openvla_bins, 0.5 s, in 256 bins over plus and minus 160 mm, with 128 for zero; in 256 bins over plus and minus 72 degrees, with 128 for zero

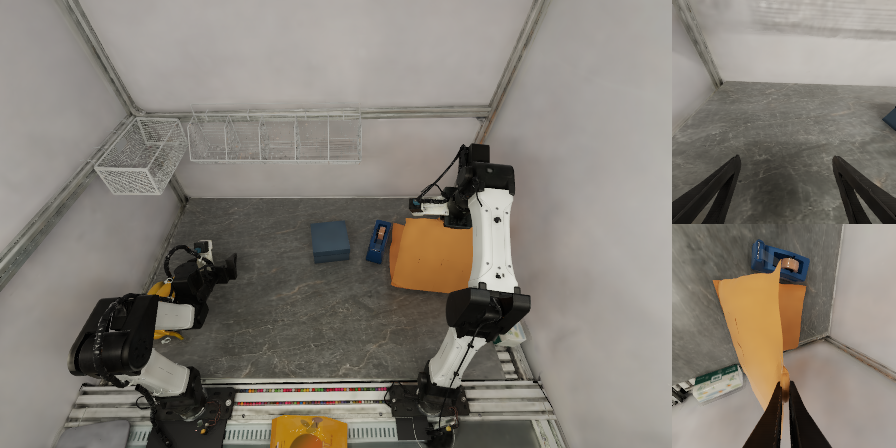R 300 -16 767, 5 30 95, 10 -95 29, 8. L -379 109 919, 2 -54 84, 100 -2 -3, 92. Camera 873, 0 -64 -77

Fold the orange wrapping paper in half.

138 103 231 129 128 128 0 128 128 128 128 128 128 255
